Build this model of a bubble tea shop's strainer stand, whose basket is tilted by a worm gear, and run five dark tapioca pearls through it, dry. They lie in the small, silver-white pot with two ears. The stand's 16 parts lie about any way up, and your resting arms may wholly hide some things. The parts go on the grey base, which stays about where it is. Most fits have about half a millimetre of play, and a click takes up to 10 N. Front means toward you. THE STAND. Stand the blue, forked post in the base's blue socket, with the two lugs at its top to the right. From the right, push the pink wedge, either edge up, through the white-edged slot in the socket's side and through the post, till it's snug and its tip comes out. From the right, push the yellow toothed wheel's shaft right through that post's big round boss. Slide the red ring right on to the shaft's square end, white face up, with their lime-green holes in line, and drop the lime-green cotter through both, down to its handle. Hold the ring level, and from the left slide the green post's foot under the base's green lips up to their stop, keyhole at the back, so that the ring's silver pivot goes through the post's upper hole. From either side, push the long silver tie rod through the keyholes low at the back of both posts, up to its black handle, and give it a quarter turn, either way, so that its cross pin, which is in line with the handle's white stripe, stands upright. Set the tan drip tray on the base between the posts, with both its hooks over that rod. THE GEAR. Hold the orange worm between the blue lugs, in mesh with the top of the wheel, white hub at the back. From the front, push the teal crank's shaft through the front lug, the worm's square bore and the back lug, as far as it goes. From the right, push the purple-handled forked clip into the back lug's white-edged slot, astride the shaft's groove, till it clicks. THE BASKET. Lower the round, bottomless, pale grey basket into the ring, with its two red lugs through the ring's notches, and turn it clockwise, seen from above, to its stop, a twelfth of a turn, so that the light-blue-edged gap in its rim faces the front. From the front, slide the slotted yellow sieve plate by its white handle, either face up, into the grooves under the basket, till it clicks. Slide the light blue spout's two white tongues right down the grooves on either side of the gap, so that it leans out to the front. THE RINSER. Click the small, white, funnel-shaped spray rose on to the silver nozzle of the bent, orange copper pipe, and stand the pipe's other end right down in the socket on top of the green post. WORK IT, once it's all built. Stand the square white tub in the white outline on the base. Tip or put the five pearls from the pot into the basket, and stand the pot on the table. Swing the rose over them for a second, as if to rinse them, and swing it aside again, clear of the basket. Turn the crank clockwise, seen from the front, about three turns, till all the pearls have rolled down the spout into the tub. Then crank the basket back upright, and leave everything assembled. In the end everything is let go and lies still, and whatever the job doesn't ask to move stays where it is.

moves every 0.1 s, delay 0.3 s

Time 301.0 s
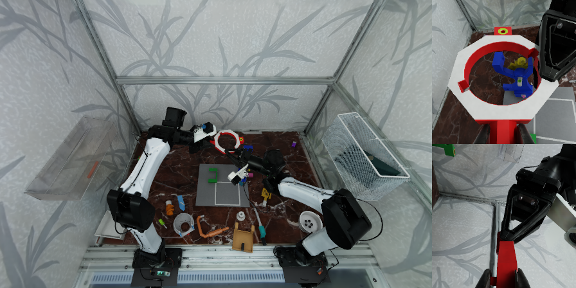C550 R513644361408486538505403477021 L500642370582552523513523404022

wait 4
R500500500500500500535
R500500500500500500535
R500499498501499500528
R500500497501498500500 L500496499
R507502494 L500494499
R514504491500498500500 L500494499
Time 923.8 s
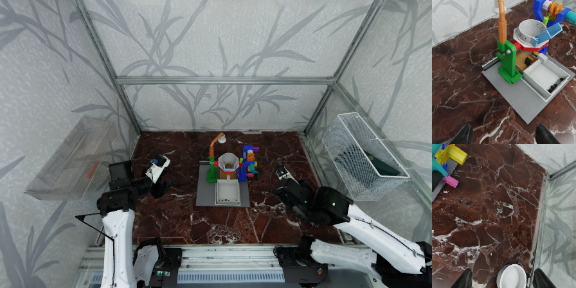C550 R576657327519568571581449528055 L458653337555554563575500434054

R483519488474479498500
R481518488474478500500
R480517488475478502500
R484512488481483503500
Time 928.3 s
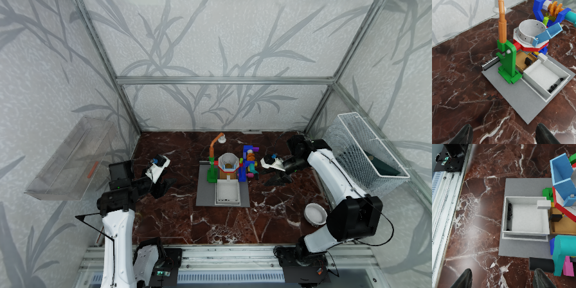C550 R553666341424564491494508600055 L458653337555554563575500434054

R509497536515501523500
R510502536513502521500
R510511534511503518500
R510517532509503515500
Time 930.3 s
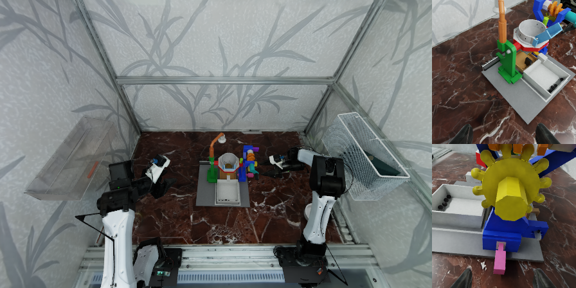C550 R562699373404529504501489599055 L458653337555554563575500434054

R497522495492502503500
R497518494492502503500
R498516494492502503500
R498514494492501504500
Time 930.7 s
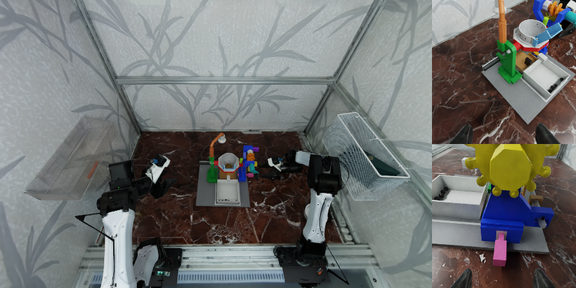C550 R562706374404529503501491600055 L458653337555554563575500434054

R496513494492501504500
R493511494492501503500
R492509496492501503500
R492507495492500503500
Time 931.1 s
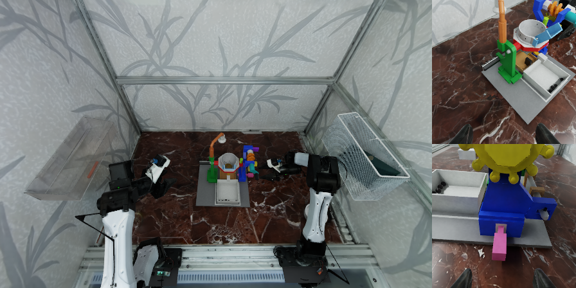C550 R562709374404529503501492600055 L458653337555554563575500434054

R493506493492500503500
R495505493493500503500
R496503494493501503500
R496503494493501503500
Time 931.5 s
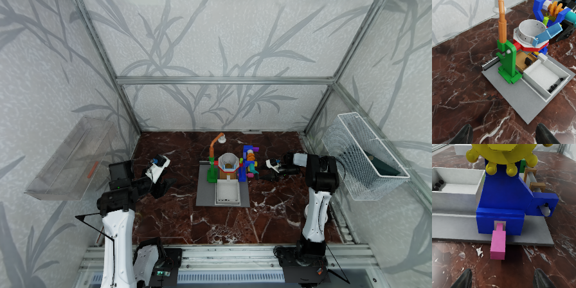C550 R561712374404529503501494600055 L458653337555554563575500434054

R496503494494501503500
R497503494495501503500
R497503494496500503500
R498503496497500502500
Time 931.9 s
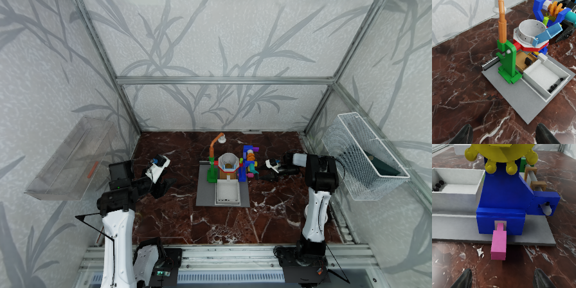C550 R561712374404529503502496600055 L458653337555554563575500434054

R499501498
R500499498
R500498498
hold
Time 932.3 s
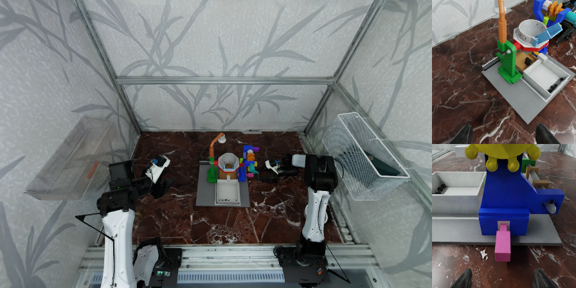C550 R560713373404527502502500600055 L458653337555554563575500434054

hold
hold
hold
hold
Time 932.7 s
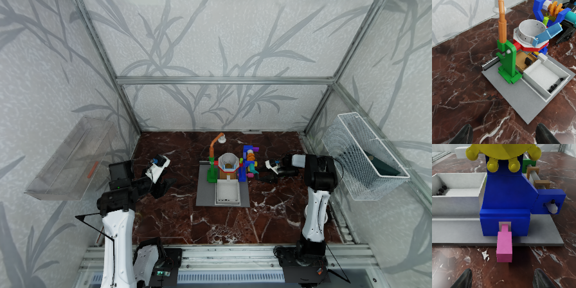C550 R560713372403526502502501600055 L458653337555554563575500434054

R496499504503501502500
R491500508505503505500
R487502508504502504500
R485501508504501502500
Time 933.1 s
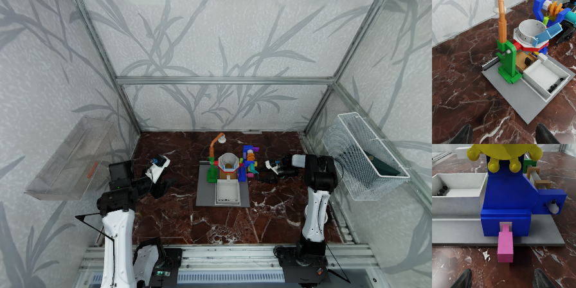C550 R560713372403526502502501600055 L458653337555554563575500434054

R490496510505501500500
R492495510505502500500
R493492511505502499500
R492493510505501499500
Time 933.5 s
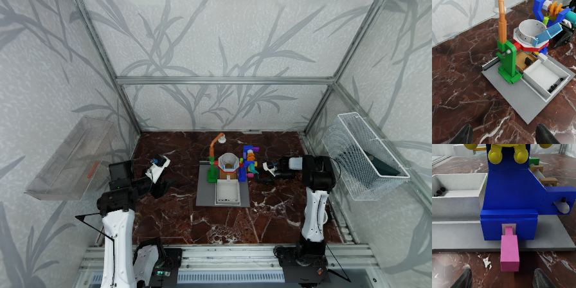C550 R556716371403523502503503600055 L458653337555554563575500434054

R491494508504500499500
R492495506503500499500
R492496504
R493496503
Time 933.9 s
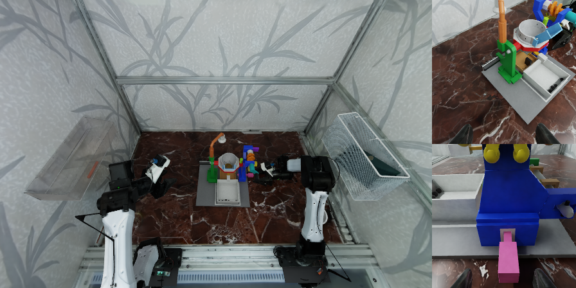C550 R553716372403522503504502600055 L458653337555554563575500434054

R495496503
R497496505
R499496505502501498500
R500497505502501497500
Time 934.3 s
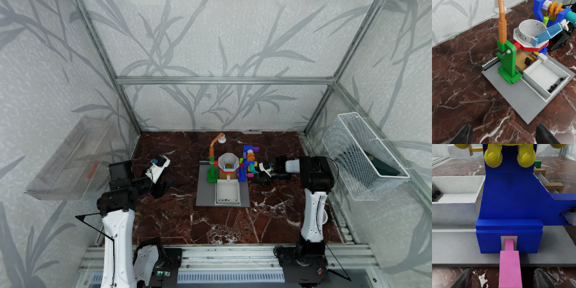C550 R551716371402521503503501600055 L458653337555554563575500434054

R500497505502500497500
R500497505502500497500
R500497505502500497500
R500497504502500498500
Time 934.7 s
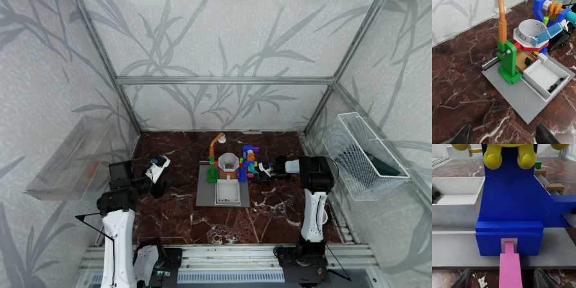C550 R551716371402521503503502600055 L458653337555554563575500434054

R500496504
R501496504
R501496504
R500496503
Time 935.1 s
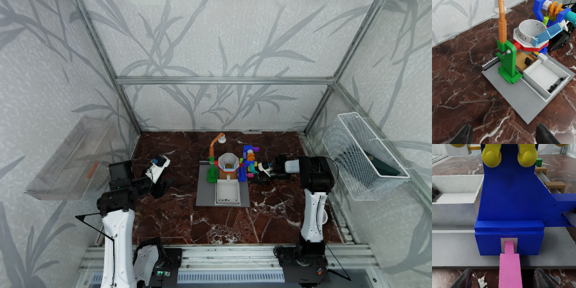C550 R550717372403523503503502600055 L458653337555554563575500434054

R500498501
hold
hold
hold
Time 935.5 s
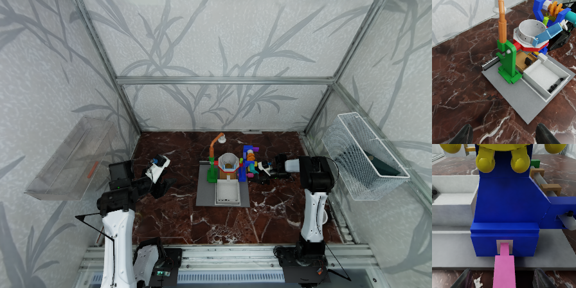C550 R550716373403524503503500600055 L458653337555554563575500434054

R500499500501500500460
R500500500501500500460
R500500500501500500464
R500500499500500500484
R500500499500500500485
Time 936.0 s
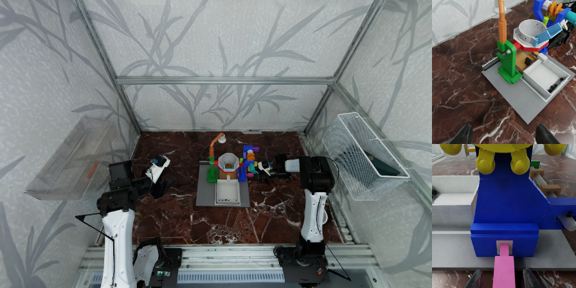C550 R550716373403524503503500600026 L458653337555554563575500434054

R500500499500500500485
R500500499500500500485
hold
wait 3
R497500500499500499490
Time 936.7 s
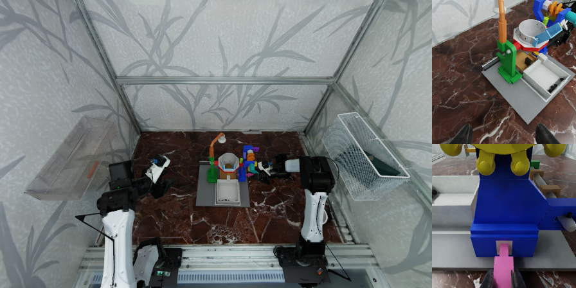C550 R550716373403524503503500600015 L458653337555554563575500434054

R495501500499499497490
R494501500499499497490
R496501500
R497501500
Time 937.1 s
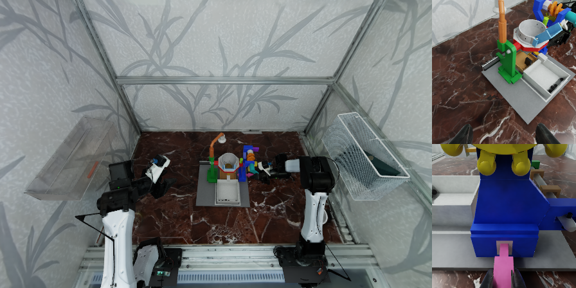C550 R550715373403524503503500600015 L458653337555554563575500434054

R497501500
R497501500
R497501500
R497501500
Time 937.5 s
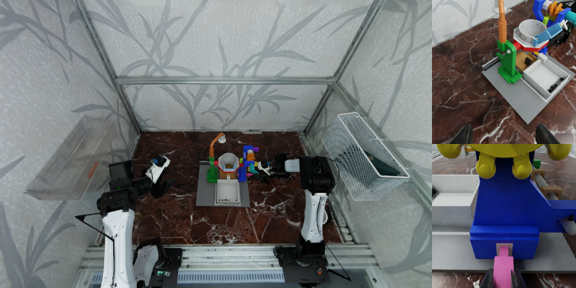C550 R550715373403525503503499600016 L458653337555554563575500434054

R497501500
R498501500
R498501500
R498501500
R498501500
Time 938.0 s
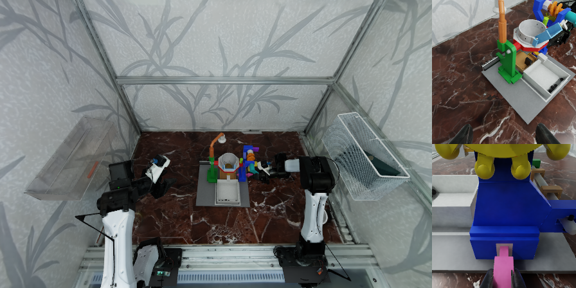C550 R550715373403526503503500600015 L458653337555554563575500434054

R496496500502499503490
R495490499503498507490
R491488497503497508490
R487486496503496509490
R487486497504496509490
R487485497504496510490
R487486497503496509490
R487486497503497509490
R489489498502498507490
R492491499502498506490
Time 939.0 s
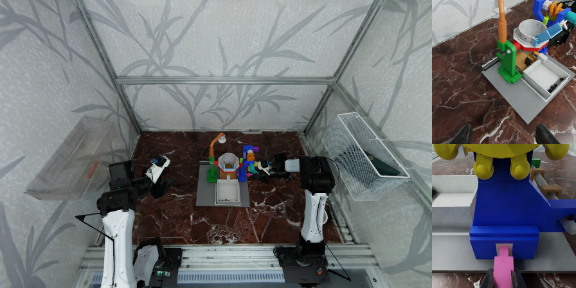C550 R550715373403526503503501600016 L458653337555554563575500434054

R493491499502498505490
R493494499502498504490
R494497499501499503490
R495500499501500502490
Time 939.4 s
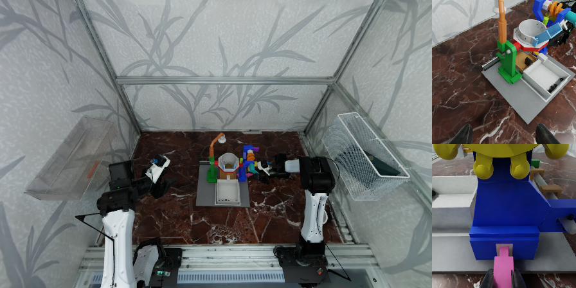C550 R550715373403525504504501600016 L458653337555554563575500434054

R496502499
R496501499
R496501499
R496501499
R496501499
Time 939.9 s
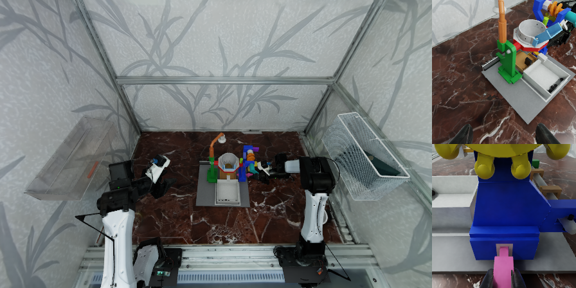C550 R550715373403525504504500600016 L458653337555554563575500434054

R496501499
R496501499
R496501499
R496501499
R498501499500500501535
R500500500500500500535
R501501496499499500526
R507502494498500500500
R518498492
R527496491499500500500
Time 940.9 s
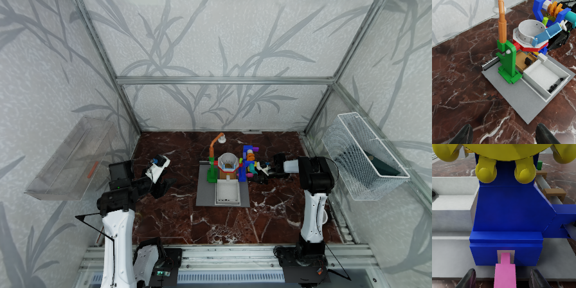C550 R548715372403525503503500600049 L458653337555554563575500434054

R533494491
R528497492
R524502492497501501500
R520505495497501501500
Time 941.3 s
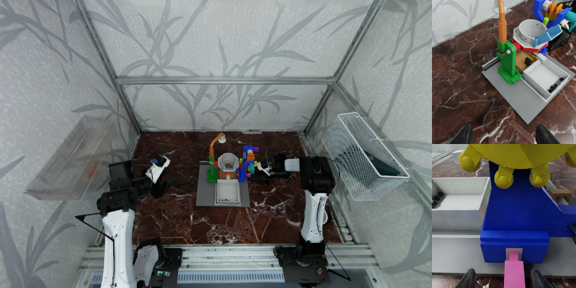C550 R551713371403526501501501600049 L458653337555554563575500434054

R518505499497501502500
R519508499497502502500
R519511498495503502500
R517511498495503502500
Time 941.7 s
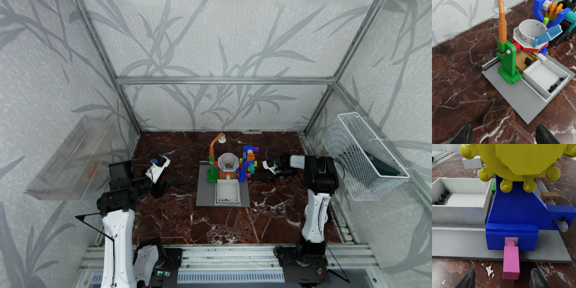C550 R556710371404527501501498600049 L458653337555554563575500434054

R516510500496503502500
R516509500496503502500
R515510500496503502500
R513511498495503502500
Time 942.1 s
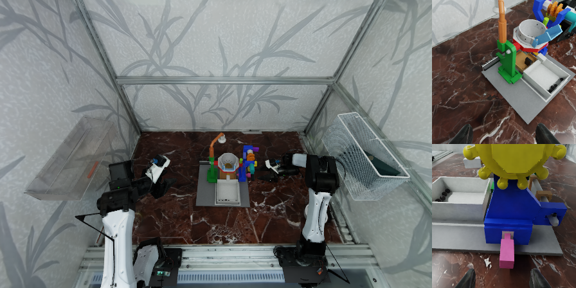C550 R559709372404526502501497600049 L458653337555554563575500434054

R511512498495503502500
R509512497495503502500
R509513498495503502500
R509513498495503502500
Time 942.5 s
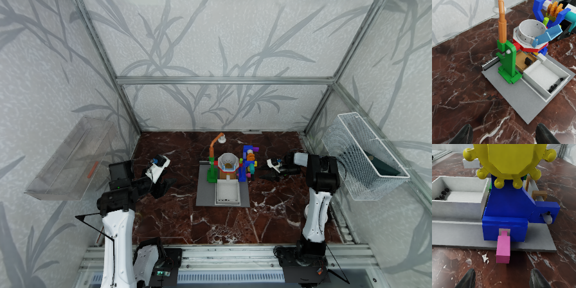C550 R561708373404526502501496600049 L458653337555554563575500434054

R509513498495503502500
R507510498496502502500
R504505498497501502500
hold
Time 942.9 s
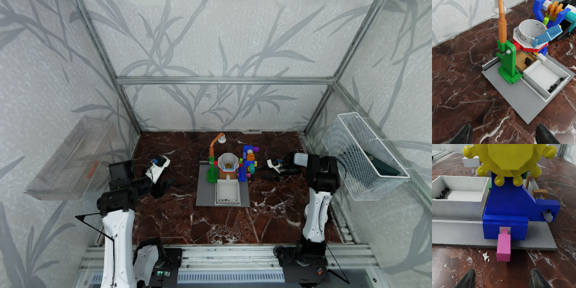C550 R562710372404526503502497600049 L458653337555554563575500434054

hold
R500498501
R500498502
R500498502
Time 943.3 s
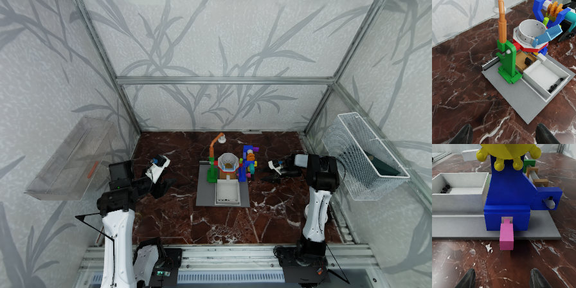C550 R563712371403526503503501600049 L458653337555554563575500434054

hold
hold
hold
hold
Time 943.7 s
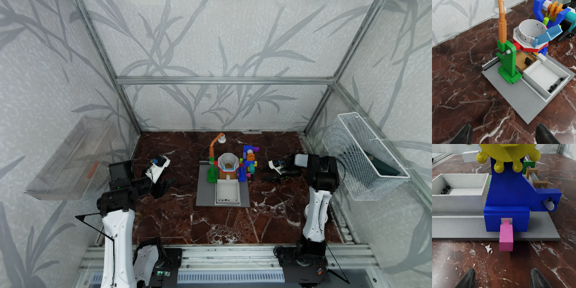C550 R563712372403525503503500600049 L458653337555554563575500434054

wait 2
R495498499504501500500
R489497497508501500500
R490496496516502498500
R493488500524502496500
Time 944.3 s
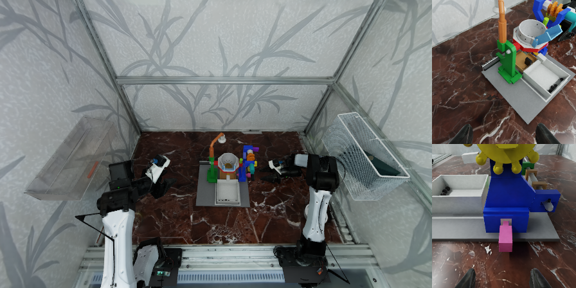C550 R563712372403524503503500600049 L458653337555554563575500434054

R497482507531502496500
R501481511534502496500
R501482509534502496500
R502482507533502496500
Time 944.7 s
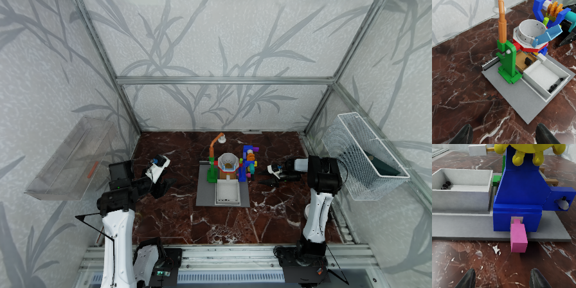C550 R562713368403525507505492600049 L458653337555554563575500434054

R502478506533502496500
R502475507534502496500
R502473504534502496500
R502471502534503496500
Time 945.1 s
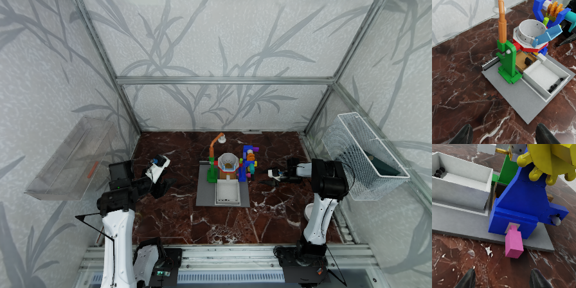C550 R562711368404525515506466594049 L458653337555554563575500434054

R503469500535503496500
R503467499535503496500
R503465498535502496500
R502464495535502496500
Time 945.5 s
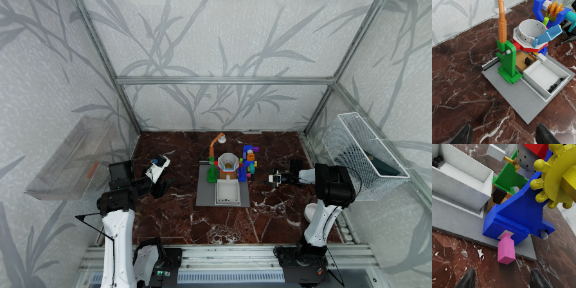C550 R562708367405523522506445583049 L458653337555554563575500434054

R501463491535502496500
R501463488535502496500
R500462486535502496500
R500461484536502496500
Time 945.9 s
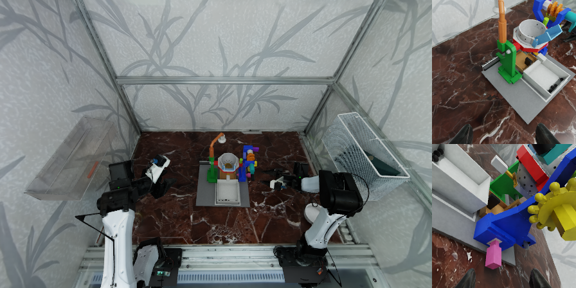C550 R562702364406519530506425566049 L458653337555554563575500434054

R499461480536503496500
R499460478536503495500
R499461477535504495500
R498461478534505495500
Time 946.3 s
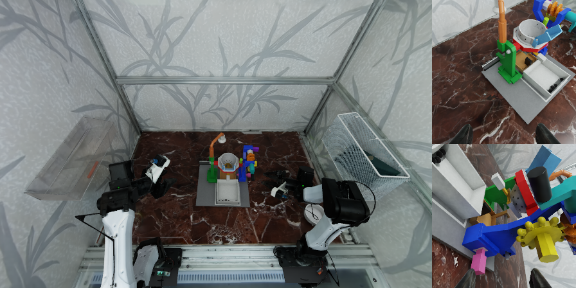C550 R562694357407511535504409541049 L458653337555554563575500434054

R495469481528506496500
R493475486522506497500
R490480497517507498500
R488483505513507499500
